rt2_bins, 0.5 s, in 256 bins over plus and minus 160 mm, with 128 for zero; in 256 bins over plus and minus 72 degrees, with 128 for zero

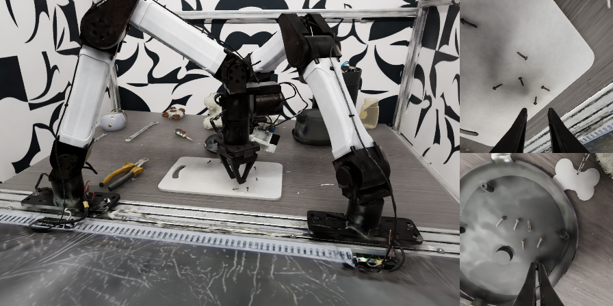R 420 -31 24, 21 13 -97, 54 -84 0, 4. L 121 -47 46, 1 -3 -100, -77 -64 2, 27. Camera -550 -138 393, 91 15 -39, 16 -99 0

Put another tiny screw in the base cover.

0 128 128 128 128 128 128 255 128 128 128 128 128 128 180
